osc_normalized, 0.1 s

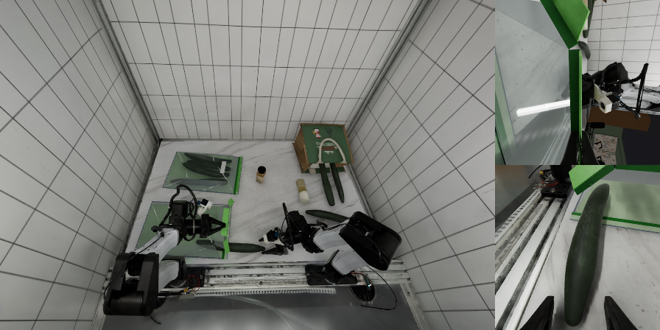R 107 -35 26, -15 88 -45, 99 17 0, 47. L 170 135 100, 11 -97 -24, -1 -24 97, 1. Camera -137 67 909, 61 -4 -79, -2 -100 3

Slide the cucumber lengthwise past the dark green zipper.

[0.000, 0.000, 0.000, 0.000, 0.000, 0.000, -0.03, 0.000, 0.000, 0.000, 0.000, 0.000, 0.000, 1.00]
